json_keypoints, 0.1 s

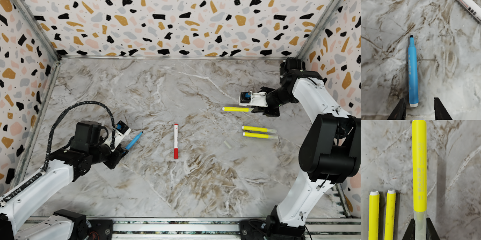R 416 -291 86, 18 36 -91, 98 -3 19, 14. L 264 194 59, 43 -39 -81, -63 -78 4, 33. Camera -27 -9 819, 47 0 -88, 0 -100 0
{"right": {"points": [394.0, -334.6, 196.1, 399.5, -290.6, 83.3, 432.8, -291.7, 89.6]}, "left": {"points": [212.0, 241.4, 156.9, 247.3, 173.9, 60.5, 280.6, 215.0, 58.4]}}

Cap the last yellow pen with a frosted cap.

{"right": {"points": [385.2, -397.5, 173.8, 376.5, -356.6, 60.8, 396.5, -358.0, 60.6]}, "left": {"points": [213.0, 244.4, 157.3, 250.5, 181.1, 58.5, 284.1, 225.1, 58.6]}}
